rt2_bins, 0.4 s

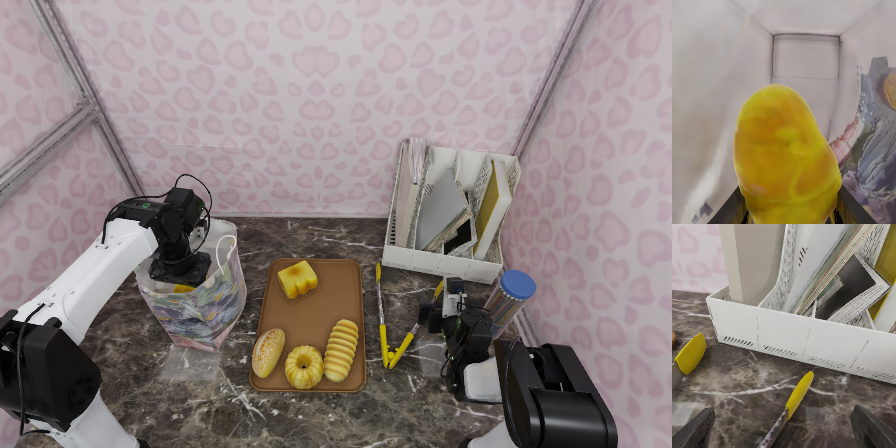R 375 -322 97, 97 1 -25, 3 -100 7, 93. L 347 268 185, 19 11 -98, -10 -99 -13, 52. Camera -91 -45 810, 71 -1 -71, 0 -100 2

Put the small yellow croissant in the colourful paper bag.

0 128 128 128 128 128 128 0 126 127 65 129 144 128 223
